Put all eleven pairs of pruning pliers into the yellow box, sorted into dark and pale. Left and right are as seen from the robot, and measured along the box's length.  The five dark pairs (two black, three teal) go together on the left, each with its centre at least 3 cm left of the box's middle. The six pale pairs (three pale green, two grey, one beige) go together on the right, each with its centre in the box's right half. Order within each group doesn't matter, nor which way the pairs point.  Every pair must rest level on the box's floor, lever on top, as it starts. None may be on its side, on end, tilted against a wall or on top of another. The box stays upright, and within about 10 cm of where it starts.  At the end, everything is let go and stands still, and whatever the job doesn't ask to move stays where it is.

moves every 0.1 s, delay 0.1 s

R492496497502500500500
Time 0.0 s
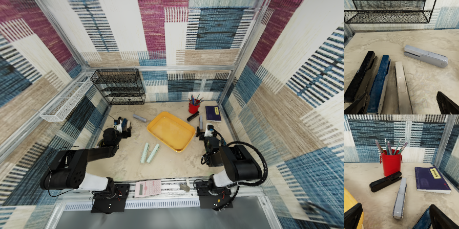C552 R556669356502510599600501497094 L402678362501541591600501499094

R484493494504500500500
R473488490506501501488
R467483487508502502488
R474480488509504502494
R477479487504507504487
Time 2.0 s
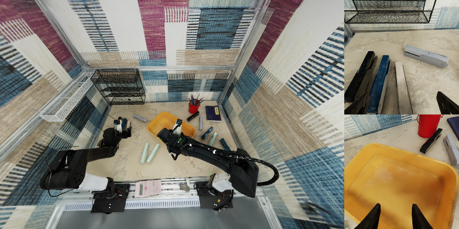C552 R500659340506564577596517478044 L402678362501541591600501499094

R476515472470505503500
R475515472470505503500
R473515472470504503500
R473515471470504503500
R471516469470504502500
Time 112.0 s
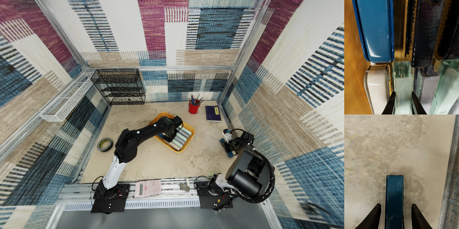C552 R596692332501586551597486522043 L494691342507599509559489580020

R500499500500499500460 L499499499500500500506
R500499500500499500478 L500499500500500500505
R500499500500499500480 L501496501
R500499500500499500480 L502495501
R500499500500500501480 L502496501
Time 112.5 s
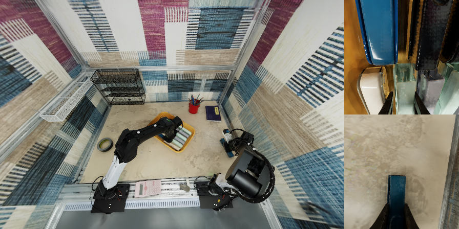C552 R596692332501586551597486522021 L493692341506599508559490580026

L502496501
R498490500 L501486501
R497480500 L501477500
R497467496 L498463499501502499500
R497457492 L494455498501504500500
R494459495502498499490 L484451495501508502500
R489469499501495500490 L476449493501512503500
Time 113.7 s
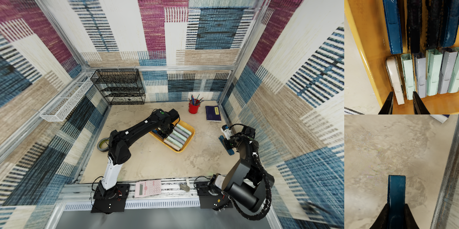C552 R587678332494587549594489531021 L485671340504599509569491571026

R467478520502495500490 L455478493503517505500
R466482519501496500490 L453482493503517505500
R479486514 L467487495502514504500
R479487515502500499490 L468489497503514503510
R476488518501499499490 L465491497503515503510
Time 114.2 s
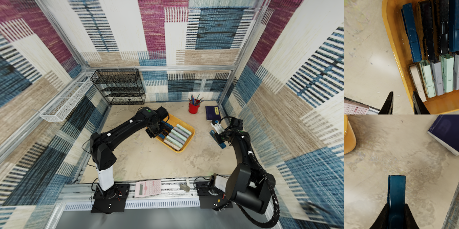C552 R573672340487586549590489543021 L469664337501599511580493560028

R468488522501497499490 L457493494503516504505
R478489519 L468491499504512502500
R480491518502501499490 L470491500505513501505
R477492520502500499490 L468494499505514501505
R468490526502498499490 L459496497504516503500
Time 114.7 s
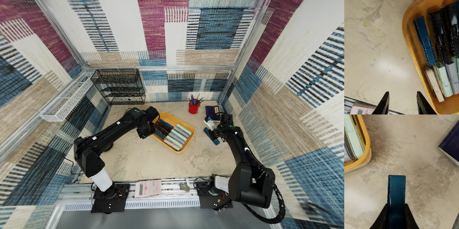C552 R561671345483587546586490549021 L455662334499599512587495548039

R478490523503500499490 L469495500505512502500
R479490524504501499490 L470495501505513501510
R477491524504500499490 L468498499505515502510
R468490529504498499490 L459500497505516502506
R476490525505499499490 L470498499505513501500
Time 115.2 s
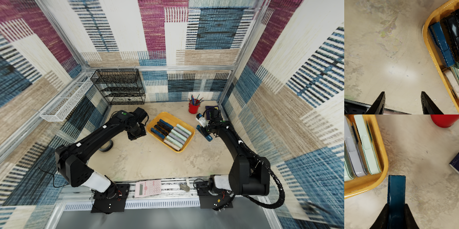C552 R548670351480588543582491556021 L440661332497599514593497537050

R477490526505500500490 L472497500505514501500
R475490527505500500490 L470500500505515502500
R466490531505498500490 L461503497505516502500
R474491525505499500490 L471501499504513501500
R475491525505500500490 L473500499505515501500
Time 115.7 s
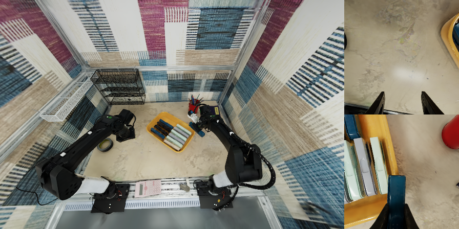C552 R536670358477588542578491562021 L425661329496598517596499526050

R473491526505500500490 L473502501505517500500
R465492530505498500490 L465505497505517500500
R462493529504497500490 L463504498506517500500
R463494529504498500490 L468503500506519500500
R463494529504498500490 L483502503505517499500
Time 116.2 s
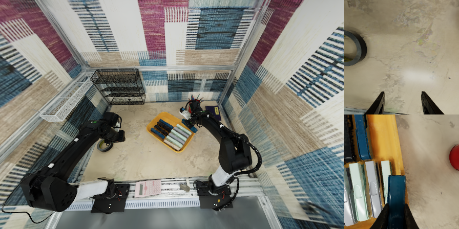C552 R522669366474588541574491567021 L409663327496598521599501515050

R463495528503498500490 L496501505504514499500
R462496526502497500490 L505500506504510498500
R476497519 L506500506504507498500
R475498518502499500490 L505500505504505498500
R473499518501499500490 L505500505504504498500
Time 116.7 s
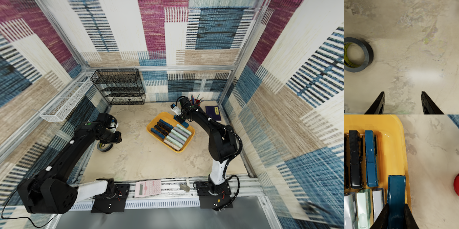C552 R508669375471587540569490572021 L405663327497597522600502505050

R464498524502497500490 L504499504503503498500
R472499518 L503499503502502498500
R474500516501498500490 L502499502
R476500515500499500490
R473499519501498500490
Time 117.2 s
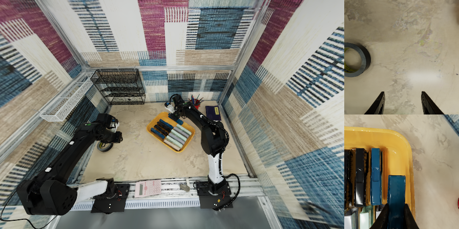C552 R496670382468586539565490576021 L406663328500597525600500501050

R474501515
R481503508
R486502507500499499490
R489501508
R489500509
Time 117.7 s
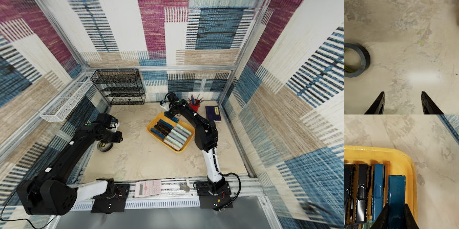C552 R488671387467586537562490578021 L406663328500597525600500501050

R489501507501500500490
R489502506
R489501506501499500490
R489501507
R490501506
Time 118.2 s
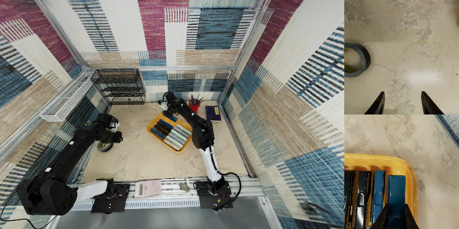C552 R485671389466587537561490579021 L406663328500597525600500501050

R492500504
R494500503
R496500503
R496500503
R497500503
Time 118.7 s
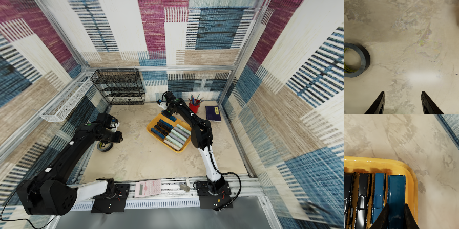C552 R483671389466587537560490579021 L406663328500597525600500501050

R496500503
R497500503
R497500503
R499499503
R500498504
R500497504
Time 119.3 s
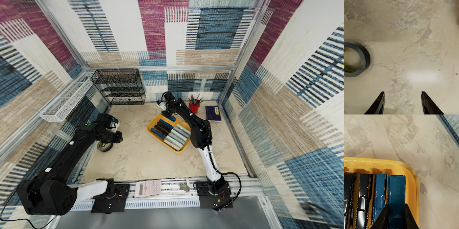C552 R483672389466587536560490580021 L406663328500597525600500501050

R500498503
R500499502
hold
hold
hold
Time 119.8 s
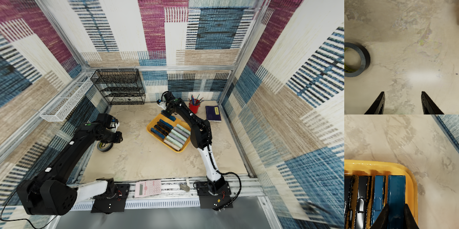C552 R482671390466586538560489579020 L406663328500597525600500501050

hold
R500513500
R500526500
R501535499498500500490
R501535498
R499519502
R498516503
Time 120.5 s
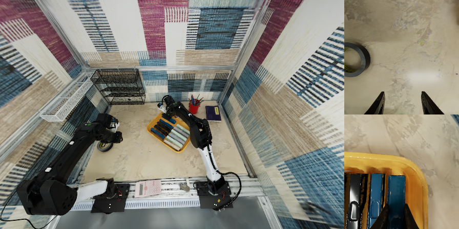C552 R483681389467587536560490579020 L406663328500597525600500501050

R499516502
R500517499
R500519497
R499517497
R499516497
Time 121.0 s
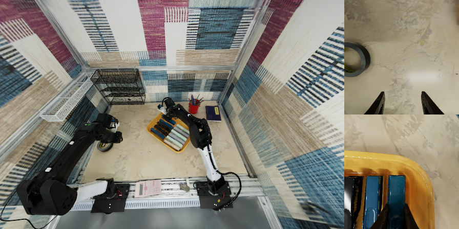C552 R482685390466586538561489579020 L406663328500597525600500501050

R499515496
R499515496
R499515495
R499516495
R499514495
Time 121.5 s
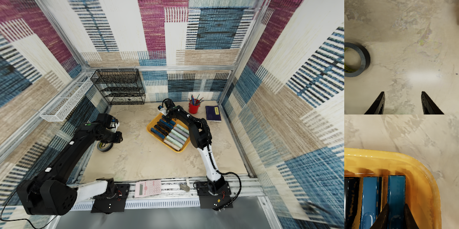C552 R482688390466586538561489579020 L406663328500597525600500501050

R499512495
R499509496
R499508496
R499507496
R499507496
R500507496
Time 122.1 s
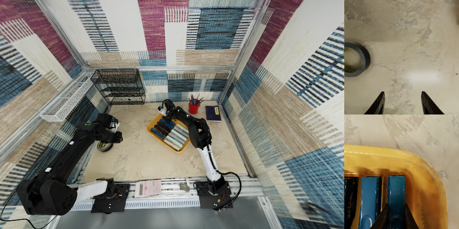C552 R482690390466586538561490579020 L406663328500597525600500501050

R500506496
R500503497
hold
hold
R500500499499499500514
R500500499499500500506
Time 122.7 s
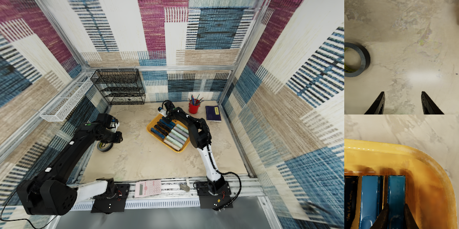C552 R482691389466586537561490579021 L406663328500597525600500501050

hold
hold
hold
hold
hold
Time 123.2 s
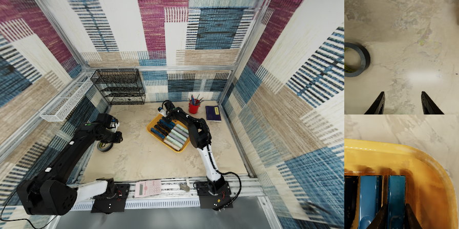C552 R482692389466586537561490579026 L406663328500597525600500501050

R500490499
R499480499
R501467499500501500500
R502457497500503500500
R514448488498509499500
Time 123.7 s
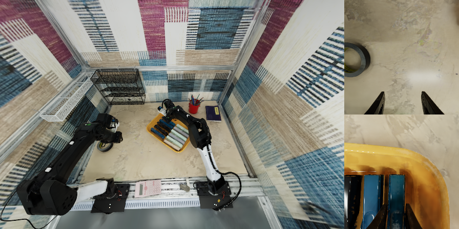C552 R482688389467587536561491579026 L406663328500597525600500501050

R525440479497515498500
R535440473497518497500
R539440473499518498500
R541451471499518497500
R544466471498518497506
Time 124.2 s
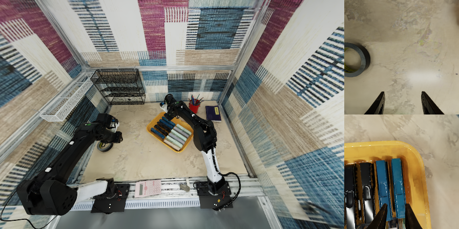C552 R489672381472589535572495569026 L406663328500597525600500501050

R546476471497518496506
R547478472497517497500
R537479483500513497500
R537478483501513498505
R539480480501513498505
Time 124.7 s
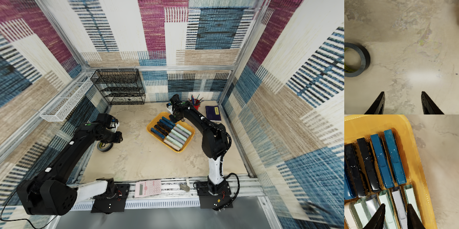C552 R501667370480593533582497557032 L406663328500597525600500501050

R545482473500514498500
R536481481502511498500
R536481482502512498505
R537484480501512498505
R544488472499514498500
